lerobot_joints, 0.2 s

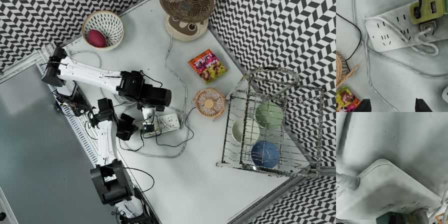R joints 74 115 82 -62 27 -45, 168 9 53, 40 -22 -89, 81 55 23, 0. L joints -46 106 95 -62 -3 81, 295 14 166, 22 -19 -96, -77 57 -29, 44. Camera 214 -183 1089, 11 17 -98, 84 -54 0
{"right_j1.pos": 74.0, "right_j2.pos": 114.8, "right_j3.pos": 81.7, "right_j4.pos": -62.3, "right_j5.pos": 27.1, "right_j6.pos": -45.5, "right_grip.pos": 0, "left_j1.pos": -45.9, "left_j2.pos": 106.4, "left_j3.pos": 94.7, "left_j4.pos": -62.0, "left_j5.pos": -2.5, "left_j6.pos": 81.2, "left_grip.pos": 47}

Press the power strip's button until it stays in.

{"right_j1.pos": 74.0, "right_j2.pos": 114.3, "right_j3.pos": 81.4, "right_j4.pos": -61.9, "right_j5.pos": 27.1, "right_j6.pos": -45.5, "right_grip.pos": 0, "left_j1.pos": -45.9, "left_j2.pos": 106.4, "left_j3.pos": 94.7, "left_j4.pos": -62.0, "left_j5.pos": -2.5, "left_j6.pos": 81.1, "left_grip.pos": 48}
